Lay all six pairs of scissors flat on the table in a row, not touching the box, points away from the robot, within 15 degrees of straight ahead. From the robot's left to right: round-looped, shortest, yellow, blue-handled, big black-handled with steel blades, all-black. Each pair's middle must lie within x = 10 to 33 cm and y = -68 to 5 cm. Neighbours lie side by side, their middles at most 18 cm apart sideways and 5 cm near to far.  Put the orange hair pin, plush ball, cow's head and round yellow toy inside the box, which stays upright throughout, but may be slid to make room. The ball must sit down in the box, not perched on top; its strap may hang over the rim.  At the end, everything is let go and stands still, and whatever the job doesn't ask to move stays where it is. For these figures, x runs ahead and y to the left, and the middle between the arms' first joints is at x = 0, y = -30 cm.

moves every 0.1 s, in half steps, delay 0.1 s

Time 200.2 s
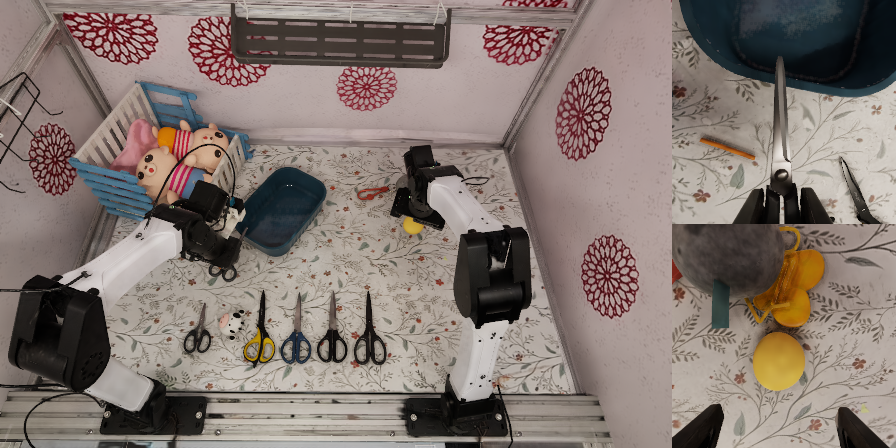C558 R559713385513595528593498464079 L449709354516596523593493463023

L431494432497470504490
L430498430495470503490
L428504426493468504490
L429508424493466504490
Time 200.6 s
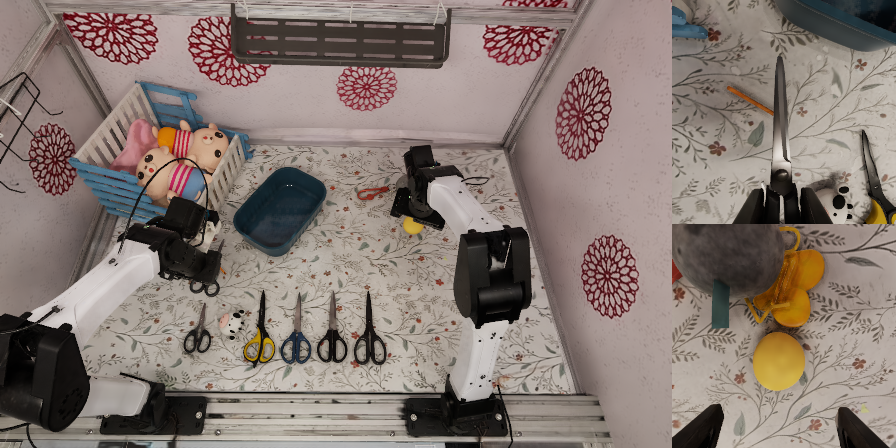C558 R559713385513595528593498464079 L439709345512596524597493478023

L432512424491466504490
L432518424493474504490
L433526428495482503490
L438532428495488503490
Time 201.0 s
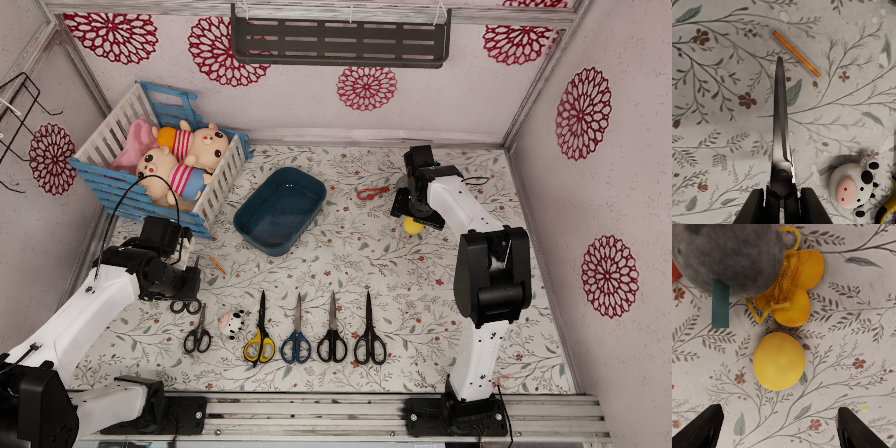C558 R559713385513595528593498464079 L428712335507597523600494494023

L447542433
L458546443
L465546452500508500490
L479534470504510500490
